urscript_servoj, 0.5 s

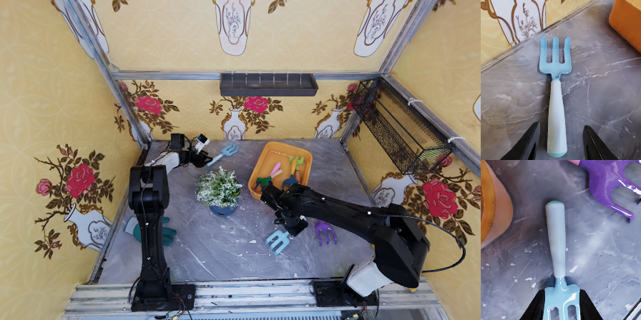R joints 45 96 65 -66 13 101, 210 -148 76, 8 -24 -97, -84 -54 7, 33. L joints 2 137 103 -17 42 32, 575 204 63, 48 -66 -58, -75 -65 12, 40. Camera -60 56 796, 64 -2 -77, -2 -100 0
servoj([0.7869, 1.6765, 1.1313, -1.1446, 0.2246, 1.7686]) # right
rq_move(161) # right
servoj([0.0285, 2.3855, 1.7956, -0.2894, 0.7296, 0.5534]) # left
rq_move(138) # left

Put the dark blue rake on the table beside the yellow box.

servoj([0.6313, 1.7193, 1.3279, -1.1937, 0.2695, 1.4241]) # right
rq_move(173) # right
rq_move(136) # left
